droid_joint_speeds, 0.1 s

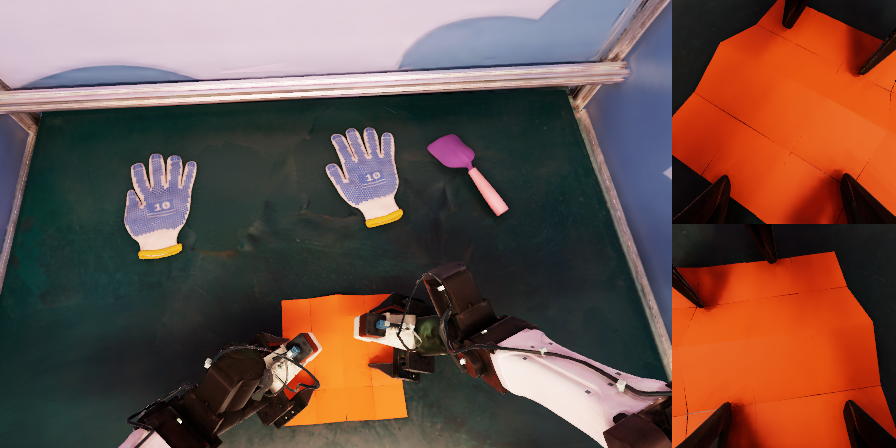R joints 25 100 38 -2 -36 -51, 261 -85 15, 10 69 -72, 99 -13 1, 83. L joints -41 91 25 19 10 11, 229 51 15, 36 -58 -73, -85 -53 0, 83. Camera 158 -6 760, 39 -3 -92, -6 -100 0

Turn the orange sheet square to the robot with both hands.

[-0.07, -0.26, 0.24, -0.56, 0.01, -0.02, 0.22, 0.05, -0.34, 0.15, -0.49, 0.09, -0.02, 0.16]
